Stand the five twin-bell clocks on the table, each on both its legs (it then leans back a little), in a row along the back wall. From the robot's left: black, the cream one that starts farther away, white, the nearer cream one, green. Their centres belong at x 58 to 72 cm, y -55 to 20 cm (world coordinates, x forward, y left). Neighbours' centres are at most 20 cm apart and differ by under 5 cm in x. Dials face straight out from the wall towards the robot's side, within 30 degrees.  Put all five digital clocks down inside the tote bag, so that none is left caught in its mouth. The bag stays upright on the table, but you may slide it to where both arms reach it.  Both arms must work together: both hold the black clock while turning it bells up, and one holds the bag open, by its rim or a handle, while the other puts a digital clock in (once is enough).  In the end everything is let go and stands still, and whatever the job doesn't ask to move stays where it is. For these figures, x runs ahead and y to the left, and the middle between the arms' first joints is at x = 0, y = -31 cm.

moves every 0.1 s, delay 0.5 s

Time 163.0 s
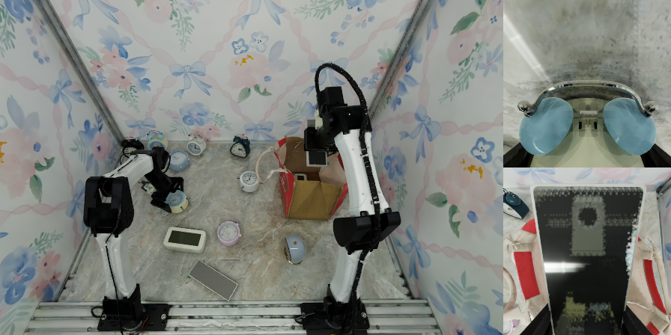C552 R550645387500587549600501499057 L422717375524597492531500595091

R500498502
R500498501
hold
hold
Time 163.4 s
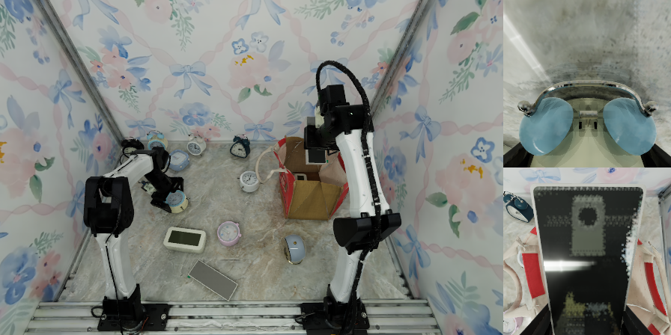C552 R549644387498586551600503500057 L422717375524597492531500595091

hold
R501518499495500500490 L499500500500500500477
R500537498490500500490 L500500500501500500477
R500558496483500499490 L500500500500500500485
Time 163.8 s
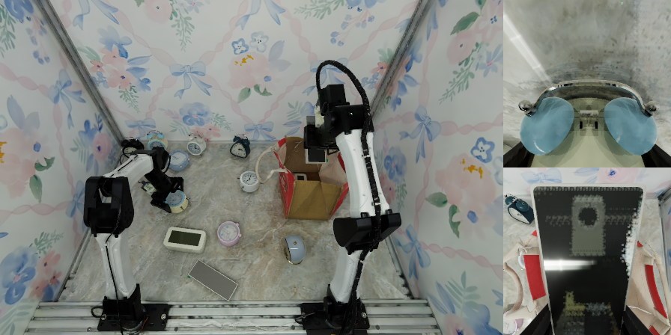C552 R549643388498585552600503500057 L422717375524597492531500595091

R500564495481500499490 L499500500500500500485
R500564496482500500490 L500484500501500500485
R500570497481500500490 L500468500
R500577496482500500490 L500454500
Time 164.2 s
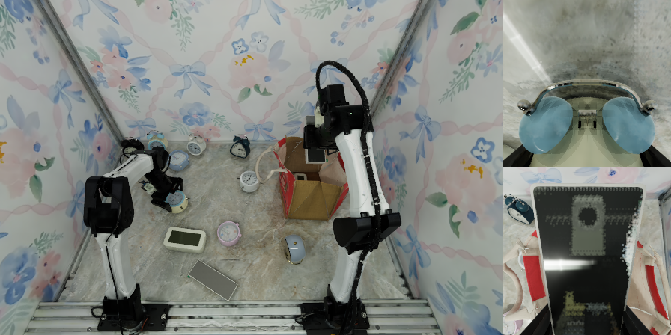C552 R549648388498587549600502500057 L422717375524597492531500595083

R500580495484500500490 L500445501502501500490
R500578493487500500490 L507450509508508504490
R500575495490500500490 L513456517514515508490
R500568497491500500490 L523464532524525513490
